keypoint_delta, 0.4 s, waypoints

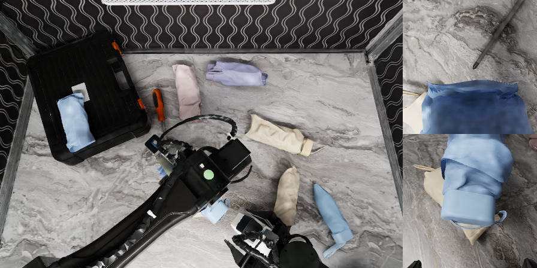R 83 599 -17, -61 63 48, 63 2 78, 78. L -55 617 108, -31 91 29, 68 0 73, 56. Camera 754, 0 95 32, 100 0 0

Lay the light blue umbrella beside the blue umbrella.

R492488502489485510497482515 L495499501459496472517495529
